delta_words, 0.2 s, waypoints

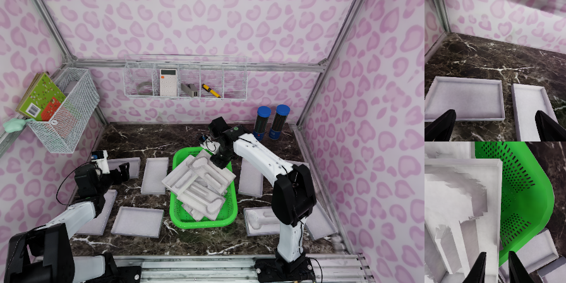R 39 714 487, -14 96 25, 61 -12 78, 24. L -392 731 473, 3 41 91, 98 -18 5, 91. Camera 876, 1 77 64, 100 -1 0

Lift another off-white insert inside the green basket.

R right 2 down 16 cw 1 tipright 1 open 1 L right 0
